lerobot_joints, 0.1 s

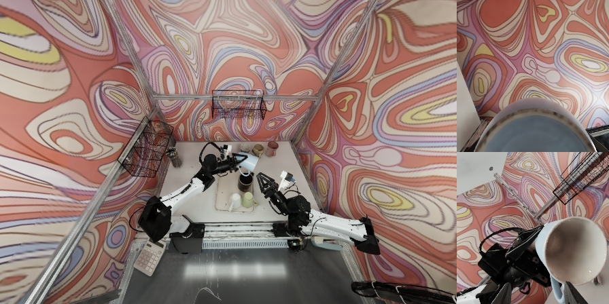R joints 69 37 22 35 29 35, 175 -86 363, 75 59 30, 60 -41 -69, 46. L joints -36 76 50 32 38 -81, 275 -21 353, 28 -96 8, -22 1 98, 78. Camera -121 71 903, 63 -1 -77, -1 -100 1
{"right_j1.pos": 68.8, "right_j2.pos": 37.0, "right_j3.pos": 22.3, "right_j4.pos": 35.2, "right_j5.pos": 28.8, "right_j6.pos": 35.1, "right_grip.pos": 50, "left_j1.pos": -35.7, "left_j2.pos": 76.1, "left_j3.pos": 50.5, "left_j4.pos": 31.9, "left_j5.pos": 37.9, "left_j6.pos": -81.0, "left_grip.pos": 84}

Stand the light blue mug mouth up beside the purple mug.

{"right_j1.pos": 68.8, "right_j2.pos": 37.0, "right_j3.pos": 22.3, "right_j4.pos": 35.2, "right_j5.pos": 28.8, "right_j6.pos": 35.1, "right_grip.pos": 50, "left_j1.pos": -38.8, "left_j2.pos": 74.7, "left_j3.pos": 49.0, "left_j4.pos": 42.3, "left_j5.pos": 29.5, "left_j6.pos": -88.9, "left_grip.pos": 39}
